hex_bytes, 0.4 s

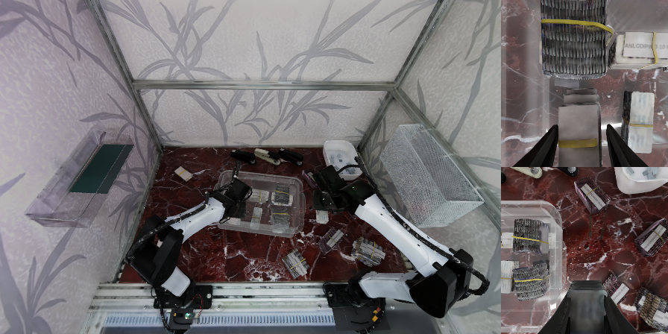R 273 696 400, 6 88 46, 99 0 -13, 31. L -59 811 428, 6 90 43, 99 0 -13, 58. Camera 883, 1 77 63, 100 -1 0

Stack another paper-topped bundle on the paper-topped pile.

800800800800800800C358AC79660785278B7D75D9
